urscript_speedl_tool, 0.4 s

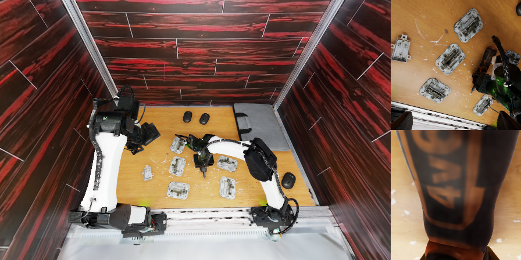R 54 842 379, 0 100 2, 99 0 16, 47. L -179 554 351, 18 93 32, 80 -33 51, 76. Camera 862, 1 80 60, 100 -1 0

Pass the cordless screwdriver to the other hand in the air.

speedl(in_tool([0.000, -0.004, 0.000, 0.02, 0.00, 0.00]), a=5) # right
rq_move(255) # right
speedl(in_tool([0.000, 0.000, 0.000, 0.00, 0.00, 0.00]), a=5) # left
rq_move(39) # left
